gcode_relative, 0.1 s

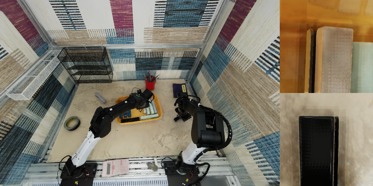R 324 -399 30, 12 -31 -94, -92 -40 2, 60. L 427 -96 43, 45 -13 -88, 13 -97 21, 30. Camera -50 -65 794, 63 0 -78, -2 -100 -1

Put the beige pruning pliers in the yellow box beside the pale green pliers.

T1 G91 G1 X0.0 Y0.3 Z-0.2 A0.0 B0.0 C0.0 S56.4
T2 G91 G1 X0.6 Y0.6 Z0.0 A0.0 B0.0 C0.0 S0.0
